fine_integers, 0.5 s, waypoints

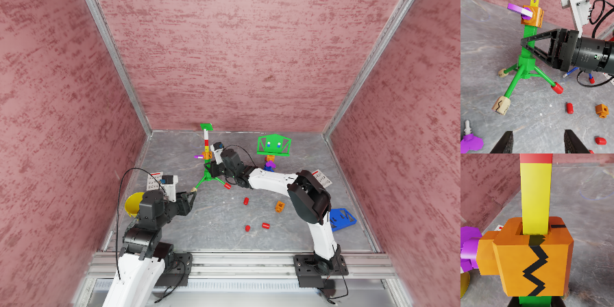R 390 163 148, 51 73 -45, 60 -68 -42, 20. L 209 219 202, 78 -44 -45, -23 -86 46, 46. Camera -120 75 863, 63 -2 -78, 0 -100 3
38973,16344,14837,-21455,-5126,-10181,2003,20853,21949,20203,22998,210,12264,4575

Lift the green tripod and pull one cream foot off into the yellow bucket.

37665,17005,18301,-20113,-5542,-7804,84,21248,22102,20403,23030,-495,13143,4688
